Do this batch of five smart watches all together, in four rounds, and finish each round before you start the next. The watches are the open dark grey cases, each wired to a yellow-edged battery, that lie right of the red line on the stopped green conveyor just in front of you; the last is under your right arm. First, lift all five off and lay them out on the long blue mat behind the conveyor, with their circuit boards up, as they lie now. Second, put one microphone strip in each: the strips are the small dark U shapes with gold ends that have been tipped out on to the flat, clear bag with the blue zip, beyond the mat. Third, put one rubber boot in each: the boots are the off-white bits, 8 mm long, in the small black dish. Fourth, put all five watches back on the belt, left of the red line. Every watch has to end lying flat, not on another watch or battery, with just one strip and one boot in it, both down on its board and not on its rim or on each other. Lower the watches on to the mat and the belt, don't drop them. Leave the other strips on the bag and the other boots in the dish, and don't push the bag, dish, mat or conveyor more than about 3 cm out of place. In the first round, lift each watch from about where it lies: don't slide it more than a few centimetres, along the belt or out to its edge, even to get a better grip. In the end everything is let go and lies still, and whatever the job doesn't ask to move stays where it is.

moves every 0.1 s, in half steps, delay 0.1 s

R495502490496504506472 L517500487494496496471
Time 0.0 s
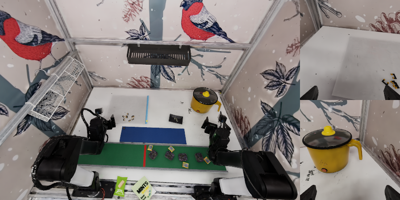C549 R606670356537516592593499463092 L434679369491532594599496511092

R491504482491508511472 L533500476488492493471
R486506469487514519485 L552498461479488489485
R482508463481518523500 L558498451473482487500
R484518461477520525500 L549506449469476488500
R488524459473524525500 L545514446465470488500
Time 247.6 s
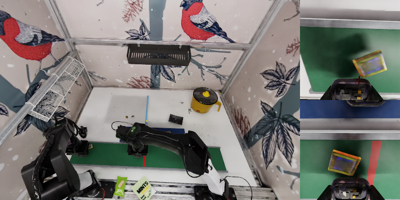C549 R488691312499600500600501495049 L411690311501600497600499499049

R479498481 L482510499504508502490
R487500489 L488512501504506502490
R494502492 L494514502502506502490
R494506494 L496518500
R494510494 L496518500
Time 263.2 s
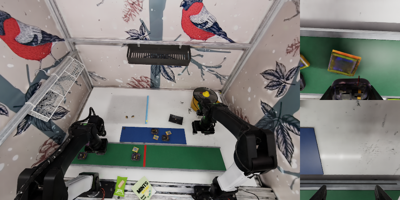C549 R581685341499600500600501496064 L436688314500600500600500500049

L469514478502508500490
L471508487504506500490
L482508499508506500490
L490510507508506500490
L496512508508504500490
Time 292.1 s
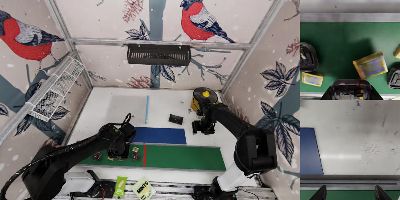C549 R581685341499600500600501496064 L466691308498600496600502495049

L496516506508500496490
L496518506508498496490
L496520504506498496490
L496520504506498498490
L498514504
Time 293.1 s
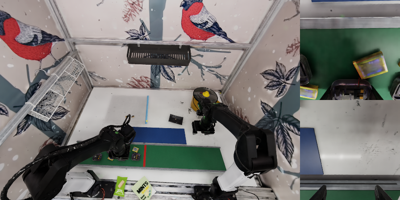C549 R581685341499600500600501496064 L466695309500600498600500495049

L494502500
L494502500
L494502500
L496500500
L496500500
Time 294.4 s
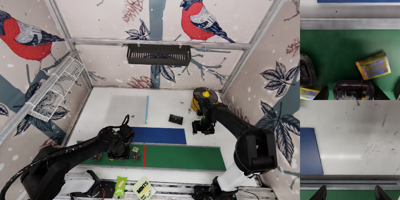C549 R581685341499600500600501496064 L465696309500600500600500496062

L506494498
L506494498
L506480498
L506466500
L506448504
L508440508
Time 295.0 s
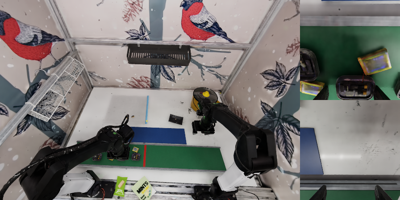C549 R581685341499600500600501496064 L465693309499600500600501496062

L507422512
L503410514
L501412514
L497426510
L494458496492504502500
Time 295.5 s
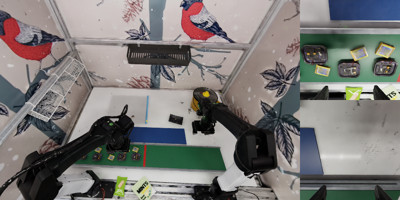C549 R581685341499600500600501496064 L467678313502600503600498497062

L494482492492504504500
L496496492492502502500
hold
L504498502
L506498502
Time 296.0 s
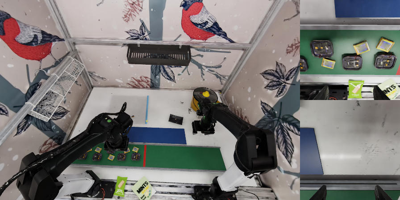C549 R581685341499600500600501496064 L465674312500600500600500496062

L508498504
L506498502
L504498502
hold
hold
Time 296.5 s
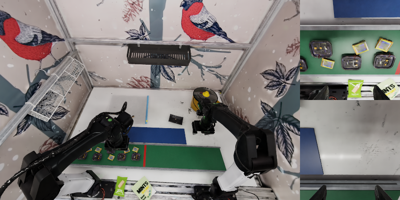C549 R581685341499600500600501496064 L466674313500600499600500496062

hold
hold
hold
hold
hold
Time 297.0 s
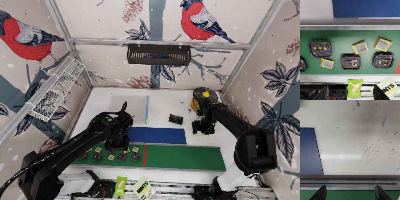C549 R581685341499600500600501496064 L466674313500600499600500496062

hold
hold
hold
hold
hold
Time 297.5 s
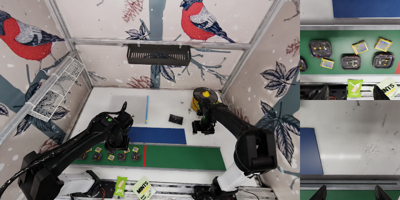C549 R581685341499600500600501496064 L466674313500600499600500496062

hold
hold
hold
hold
hold
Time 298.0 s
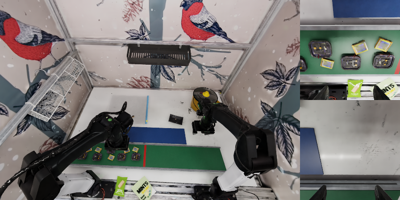C549 R581685341499600500600501496064 L466674313500600499600500496062

done
